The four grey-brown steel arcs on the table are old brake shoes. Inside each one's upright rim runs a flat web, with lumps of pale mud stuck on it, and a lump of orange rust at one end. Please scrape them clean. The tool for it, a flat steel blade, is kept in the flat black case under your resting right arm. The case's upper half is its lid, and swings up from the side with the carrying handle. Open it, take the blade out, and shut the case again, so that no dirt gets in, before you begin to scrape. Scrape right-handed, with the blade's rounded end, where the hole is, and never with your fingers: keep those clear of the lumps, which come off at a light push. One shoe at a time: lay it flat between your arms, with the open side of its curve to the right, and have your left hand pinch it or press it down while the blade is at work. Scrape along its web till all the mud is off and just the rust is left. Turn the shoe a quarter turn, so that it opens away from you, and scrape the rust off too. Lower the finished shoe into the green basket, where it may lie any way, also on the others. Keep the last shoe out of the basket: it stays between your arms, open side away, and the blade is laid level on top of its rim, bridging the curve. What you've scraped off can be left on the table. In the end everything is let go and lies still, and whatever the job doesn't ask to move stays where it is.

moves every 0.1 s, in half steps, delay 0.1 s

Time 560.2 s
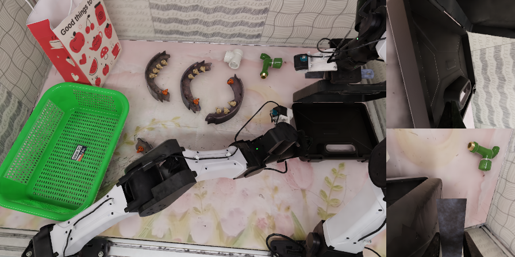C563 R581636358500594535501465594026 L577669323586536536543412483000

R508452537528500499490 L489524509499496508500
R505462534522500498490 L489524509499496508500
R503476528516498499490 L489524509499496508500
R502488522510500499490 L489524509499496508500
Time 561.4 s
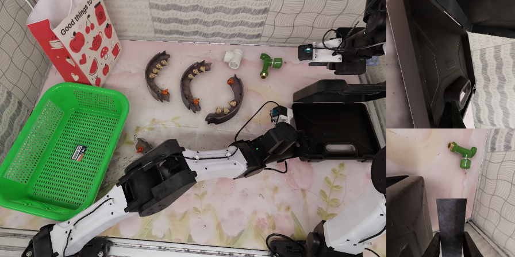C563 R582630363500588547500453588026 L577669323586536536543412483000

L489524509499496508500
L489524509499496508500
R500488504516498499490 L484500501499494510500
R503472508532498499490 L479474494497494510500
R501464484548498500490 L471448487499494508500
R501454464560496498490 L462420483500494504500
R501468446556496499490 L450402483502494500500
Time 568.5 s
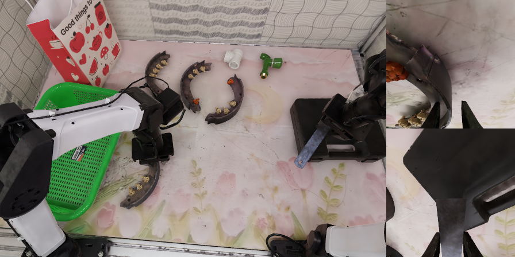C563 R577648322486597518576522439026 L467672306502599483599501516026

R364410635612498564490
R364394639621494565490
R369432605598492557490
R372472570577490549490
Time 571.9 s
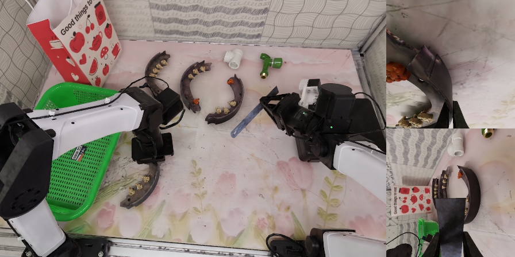C563 R540646341444546569546587479026 L466672306502599483599501516005

L484428477491500507500
L484398477491500507496
L484372475493502507496
L481362474492506505496
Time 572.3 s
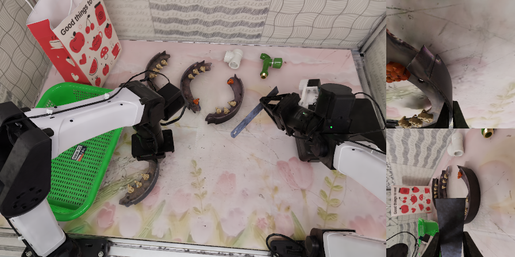C563 R540646341444546569546586479026 L467667307501598482599502516005

L477356468494512505496
L482362461494534503496
L488370453496556500496
L501386446496582498496
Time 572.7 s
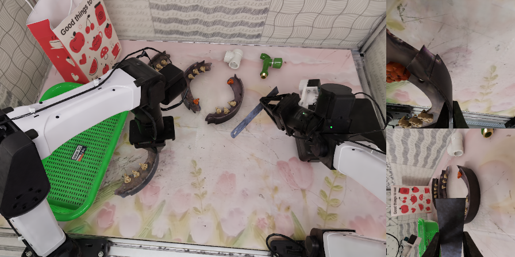C563 R540646341444546569546586479026 L469653310500598483600502510005

L513402443498600498496
L515422444500608498496
L513442449502610500496
L502462452502610504496
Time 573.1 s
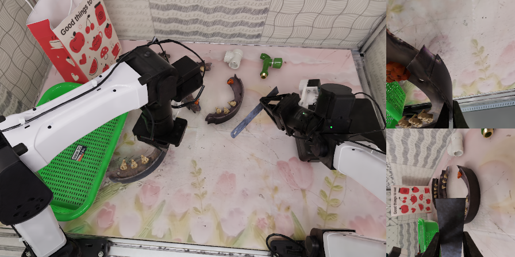C563 R540646341444546569546586479026 L475643305498599486594497465005

L496470454503608508496
L492470461505610508496
L491470465505610508496
L485472469505612508496
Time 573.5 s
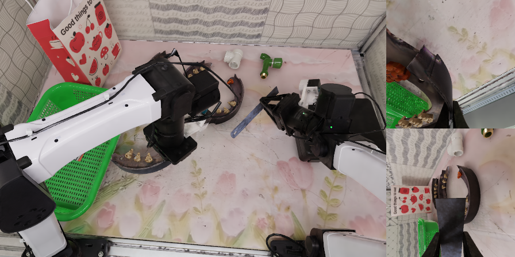C563 R540646341444546569546586479026 L479642299493599489564496423005

L479472472507612507496
L472472479505612510496
L468470481505612512496
L471464491509614505496
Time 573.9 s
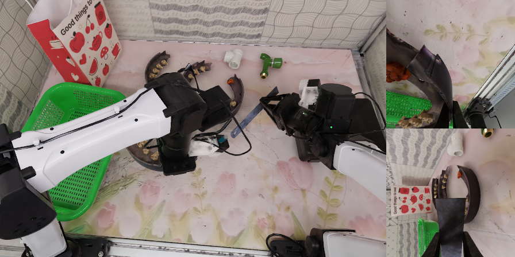C563 R540646341444546569546586479026 L481643295487599493517495402005

L472462497512614503496
L470458503514614499496
L475450510515616493496
L480448518517616488496
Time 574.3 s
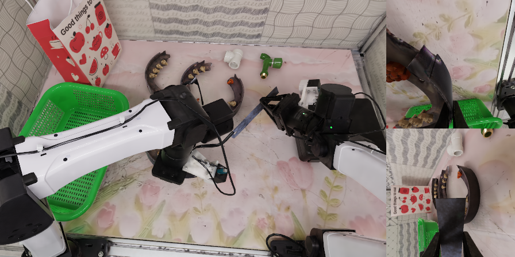C563 R540646341444546569546586479026 L479646293483598496465490407005

L484450524519616488496
L489460531521614488496
L493468537521610486496
R513492515504512500490 L500478540523590484496
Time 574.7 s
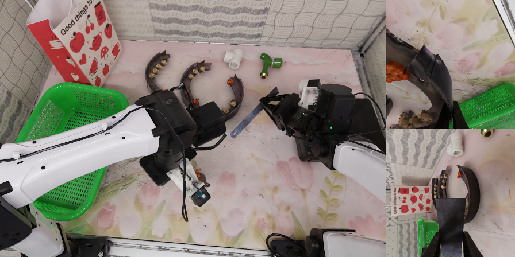C563 R540646341444546569546586479026 L476646293486599503422491438005

R527484530508524499490 L504484544524570480496
R532466515527564508490 L510502541526540479496
R532450495544600518490 L513514537526516479496
R518452452553620525490 L519524532526504479496
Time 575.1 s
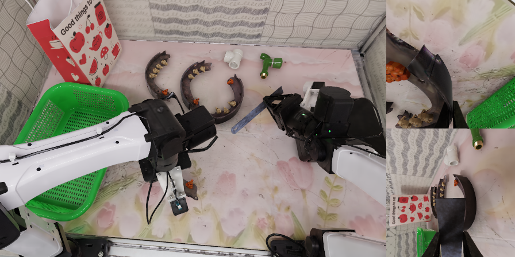C563 R542648341456546577544586474026 L474653295489599505407492465005

R517434440563630532490 L523528532524502478496
R504442435561622532490 L525530534524500478496
R485464421555614531490 L527534536524500480496
R460494433540584524490 L527534536522500482496
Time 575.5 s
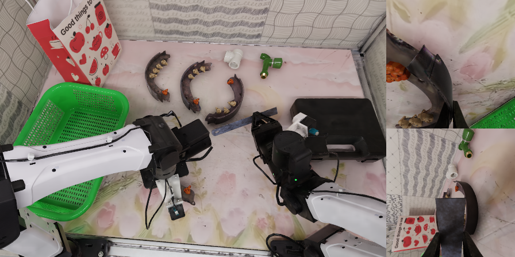C563 R534649330487530594531592475026 L473663294490599506406493466005

R445512453530558517490 L525538534521502484496
R467510495521540512490 L517534527517502488496
R492492539517530514490 L510530521515500493496
R504480538515522515490 L510520521513500493496
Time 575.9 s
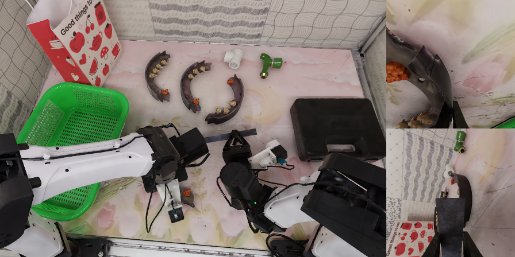C563 R522657323503523597529593477026 L472671294491599508406495466005

R504484522511514511490 L510512519512500495496
R507486509509510507490 L510510519512500495496
R507486507507508505490 L510510519512500495496
R507488505504508504490 L510510519512500495496
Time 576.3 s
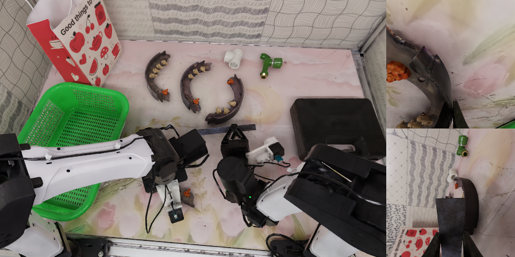C563 R521656326507520598525595479026 L472672294492599509406495466005

R507490505504508504490 L510510519512500495496
R507492505504508504490 L510510519512500495496
R504494504502506504490 L510510519512500495496
R502498502 L510510519512500495496
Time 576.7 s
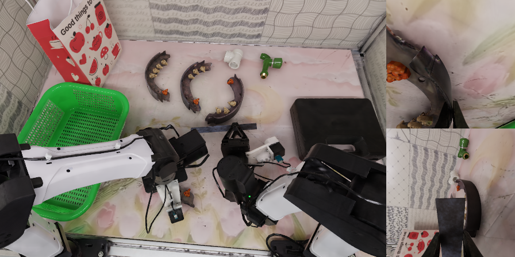C563 R522655327509519598523595480026 L472672294492599509406495466005

L510510519512500495496
L510510519512500495496
L510510519512500495496
L510510519512500495496
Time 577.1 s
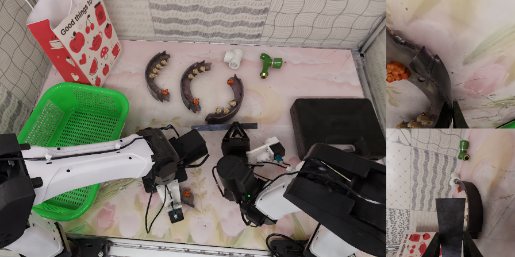C563 R522654327510518598521596480026 L472672294492599509406495466005

R494504478 L510510519512500495496
R486504459 L510510519512500495496
R486500461502500502490 L510510519512500495496
R491494471502500504490 L510510519512500495496
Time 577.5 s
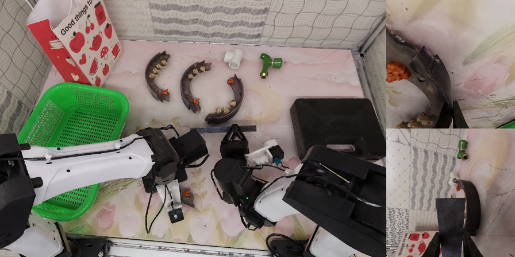C563 R522655326511518598522596480026 L472672294492599509406495466005

R502512484503508506490 L510510519512500495496
R503530486503512506490 L510510519512500495496
R495548486500510500490 L510510519512500495496
R489552489500508498490 L510510519512500495496
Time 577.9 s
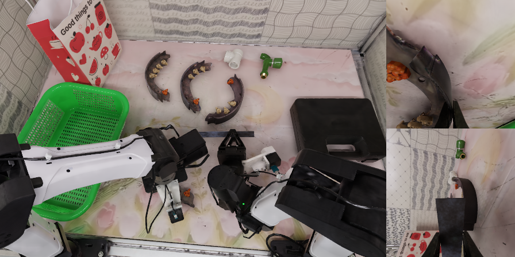C563 R520658322513518598520596480026 L472672294492599509406495466005

R485528493502502502490 L510510519512500495496
R484508496502498504490 L510510519512500495496
R474500498500484502490 L510510519512500495496
R462500500498472502490 L510510519512500495496
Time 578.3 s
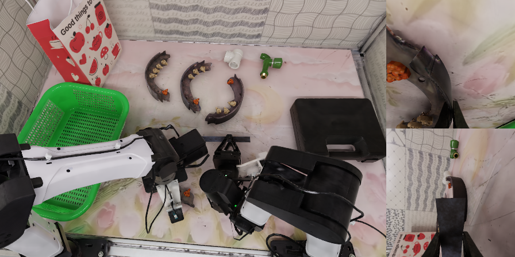C563 R519663322515518597520596479026 L472672294492599509406495466005

R450502501496458500490 L510510519512500495496
R446506503496450498490 L510510519512500495496
R446508503495446494490 L510510519512500495496
R446508505495446494490 L510510519512500495496
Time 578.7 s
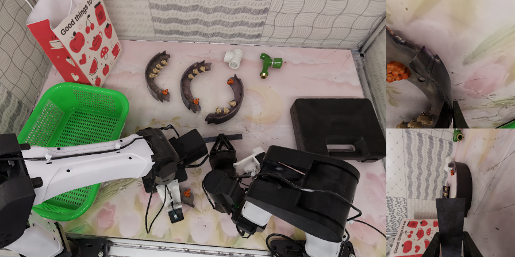C563 R512663322499519598522596481026 L472672294492599509406495466005

R446504503495444494490 L510510519512500495496
R442504497495442494490 L510510519512500495496
R439504494497438492490 L510510519512500495496
R435504490497434492490 L510510519512500495496
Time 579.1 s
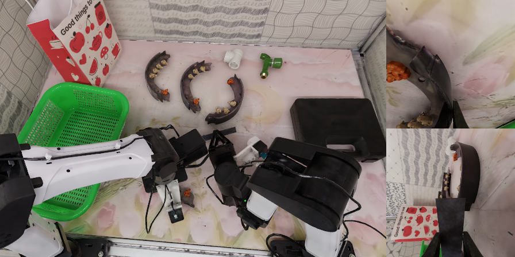C563 R509663326482522596525595483026 L472672294492599509406495466005

R432504484497432492490 L510510519512500495496
R430504478497430492490 L510510519512500495496
R427506471499428490490 L510510519512500495496
R424508465499424490490 L510510519512500495496
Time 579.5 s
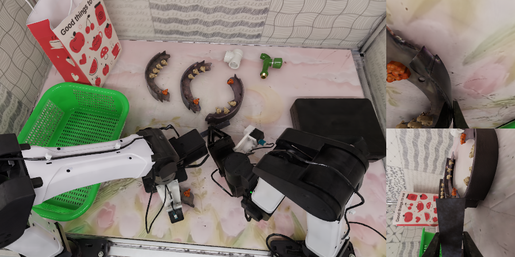C563 R505663329464522591529595488026 L472672294492599509406495466005

R430506464501424488490 L510510519512500495496
R439504466503428486490 L510510519512500495496
R453502468505438487490 L510510519512500495496
R463500467503444488490 L510510519512500495496
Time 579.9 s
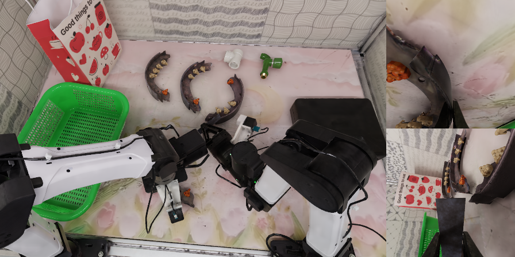C563 R500662331446522581533594497026 L472672294492599509406495466005

R484506459499458490490 L510510519512500495496
R502510456495470490490 L510510519512500495496
R516504458493478491490 L510510519512500495496
R523500462491478489490 L510510519512500495496
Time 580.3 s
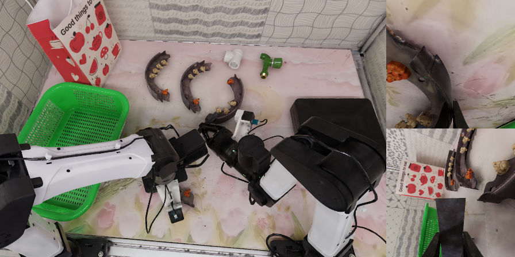C563 R500661330437523574535594501026 L472672294492599509406495466005

R526474475497482494490 L510510519512500495496
R525442492506490501490 L510510519512500495496
R513452493508490503490 L510510519512500495496
R501474486506490501490 L510510519512500495496
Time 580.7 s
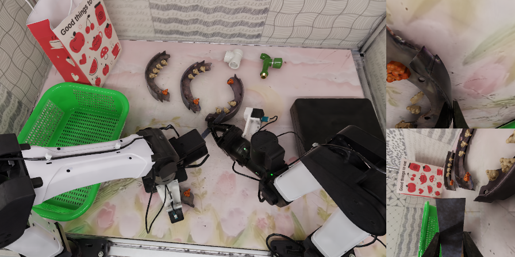C563 R506656329435524572536593501026 L472672294492599509406495466005

R494500482500488498490 L510510519512500495496
R492506483500490496490 L510510519512500495496
R493500485502490498490 L510510519512500495496
R493494487504492500490 L510510519512500495496
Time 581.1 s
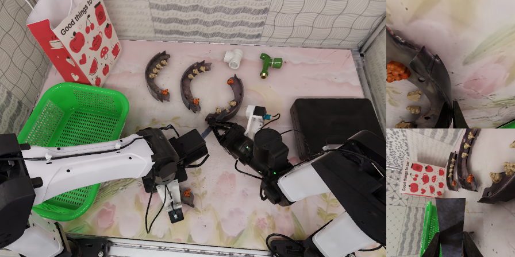C563 R506655329435525571537593501026 L472672294492599509406495466005

R495492488504492502490 L510510519512500495496
R495490492504494502490 L510510519512500495496
R496488496504496502490 L510510519512500495496
R498486500 L510510519512500495496
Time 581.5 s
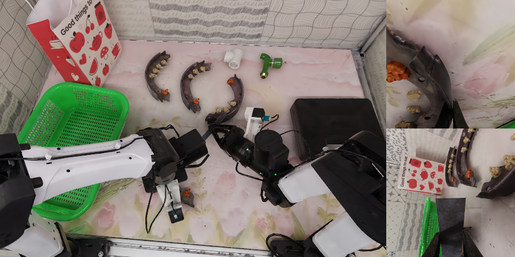C563 R506656327432526569537593502026 L472672294492599509406495466005

R500490502 L510510519512500495496
R500496502 L510510519512500495496
L510510519512500495496
L510510519512500495496
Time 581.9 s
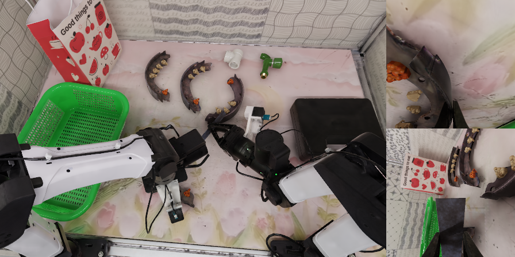C563 R505655327432525569537593503026 L472672294492599509406495466005

R561490506500548504490 L510510519512500495496
R622482513500594504490 L510510519512500495496
R651478500500616504490 L510510519512500495496
R652474492502618504490 L510510519512500495496
R645482482500610504490 L510510519512500495496
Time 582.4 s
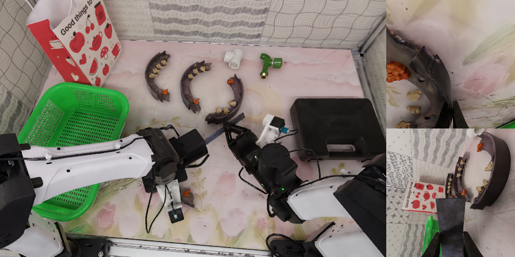C563 R517650326457521588534594494026 L472672294492599509406495466005

R642490473496606502490 L510510519512500495496
R610492476499588506490 L510510519512500495496
R578494479501572508490 L510510519512500495496
R527514489498546504490 L510510519512500495496
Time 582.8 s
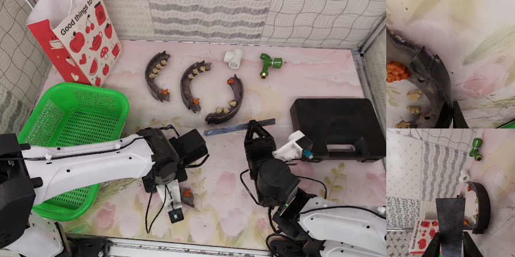C563 R532643322497515599523596486026 L472672294492599509406495466005

R484522498500526504490 L510510519512500495496
R456536504498514502490 L510510519512500495496
R448538503500510502490 L510510519512500495496
R446534503500508502490 L510510519512500495496
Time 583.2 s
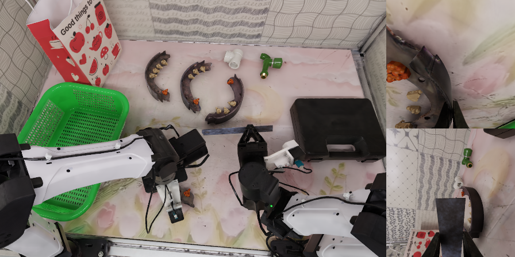C563 R530647321507517598522596482026 L472672294492599509406495466005

R448534503500508502490 L510510519512500495496
R466524501500508502490 L510510519512500495496
R484518499500508502490 L510510519512500495496
R500526496502514502490 L510510519512500495496
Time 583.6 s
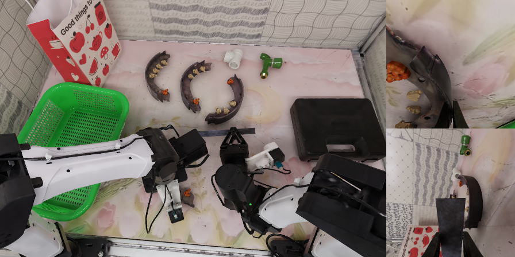C563 R520653322506518598521596482026 L472672294492599509406495466005

R501540494502518502490 L510510519512500495496
R495558492500516498490 L510510519512500495496
R495560490500516496490 L510510519512500495496
R495544494500510496490 L510510519512500495496
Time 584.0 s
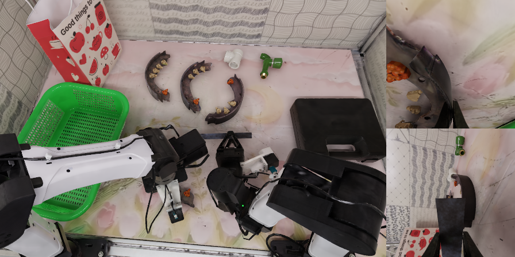C563 R518659322510518598520596481026 L472672294492599509406495466005

R495528494499506494490 L510510519512500495496
R490512499500496496490 L510510519512500495496
R478506500497488494490 L510510519512500495496
R464508501495472490490 L510510519512500495496
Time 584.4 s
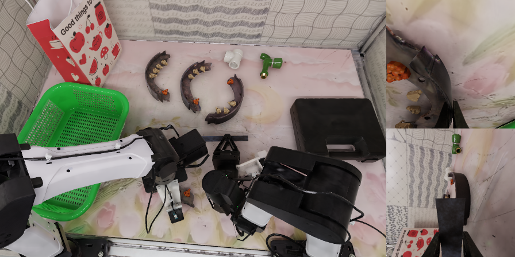C563 R517662322510517598519596481026 L472672294492599509406495466005

R452510504495458486490 L510510519512500495496
R458508506497454484490 L510510519512500495496
R471508509498452480490 L510510519512500495496
R489512507498462480490 L510510519512500495496
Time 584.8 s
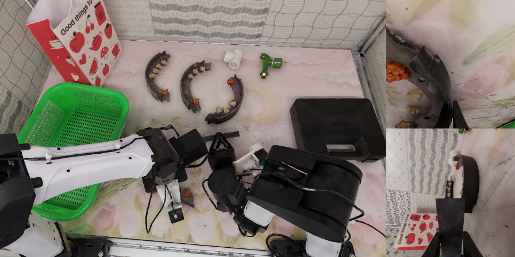C563 R511660323492517598524596485026 L472672294492599509406495466005

R500512502496470482490 L510510519512500495496
R511516489495484486490 L510510519512500495496
R522518478493494487490 L510510519512500495496
R526506474493500487490 L510510519512500495496
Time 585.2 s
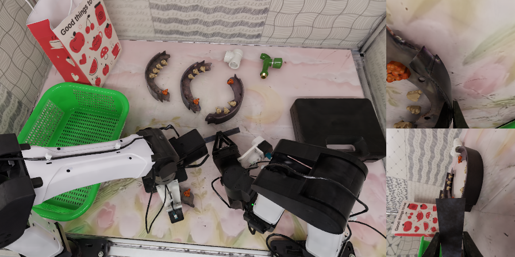C563 R512661323481519596531594487026 L472672294492599509406495466005

R530496477491500485490 L510510519512500495496
R528472481495500492490 L510510519512500495496
R529456485500502496490 L510510519512500495496
R521480490497502494490 L510510519512500495496
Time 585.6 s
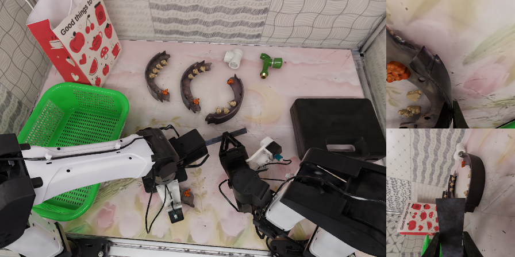C563 R516656321481519596531594488026 L472672294492599509406495466005

R511508493493502489490 L510510519512500495496
R508534495488500483490 L510510519512500495496
R508536495488502483490 L510510519512500495496
R508530497491502487490 L510510519512500495496
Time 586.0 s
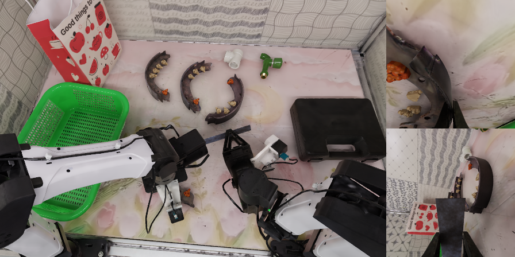C563 R517650320480516597528595490026 L472672294492599509406495466005

R506524497493502489490 L510510519512500495496
R506518497495502492490 L510510519512500495496
R504514498495502494490 L510510519512500495496
R504510500 L510510519512500495496
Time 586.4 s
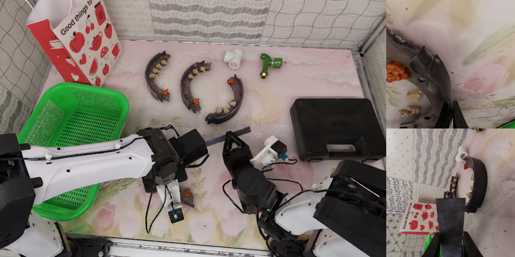C563 R517653319481519596532594487026 L472672294492599509406495466005

R504506500 L510510519512500495496
L510510519512500495496
L510510519512500495496
L510510519512500495496
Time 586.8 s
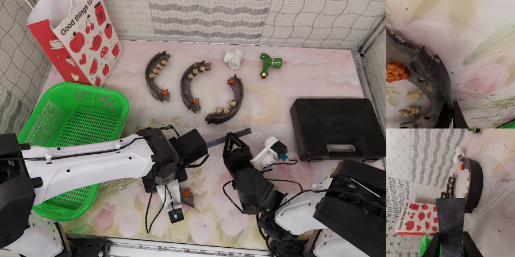C563 R518654319482521596534593486026 L472672294492599509406495466005

L510510519512500495496
L510510519512500495496
L510510519512500495496
R470512501487456495490 L501498512510496497496
R442526499475412488490 L492486503510492499496
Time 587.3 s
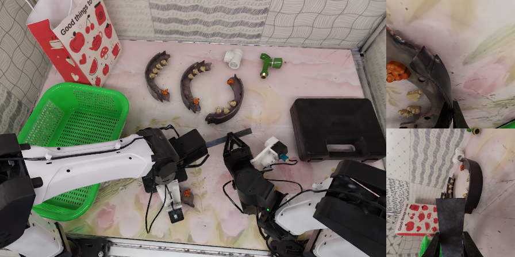C563 R518654319481522596534593485026 L472672294492599509406495466005

R447522509473396488490 L493470491512474499496
R448516503473394490490 L494452478512456499496
R448508501475396494490 L509454463514422499496
R452496500478400498490 L527454447514400497496
